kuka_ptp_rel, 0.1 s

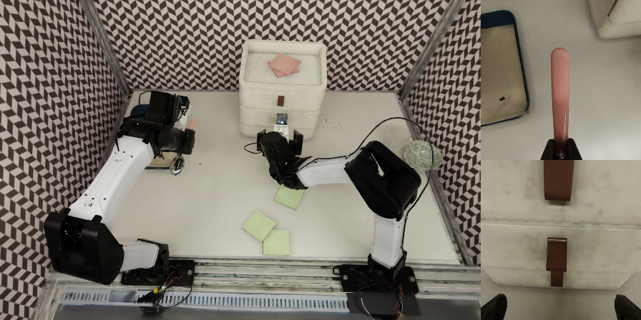R joints 47 110 58 27 48 18, 418 -43 120, 95 -7 -30, -6 -100 3, 93. L joints -12 70 65 -49 0 0, 317 239 202, 57 -12 -81, -20 -98 0, 10. Camera -198 47 859, 57 4 -82, 3 -100 -2

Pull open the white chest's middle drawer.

R: PTP_REL {A1 0.02, A2 0.11, A3 0.03, A4 0.21, A5 -0.02, A6 0.01}
R: GRIP(93.8)
L: GRIP(0.0)
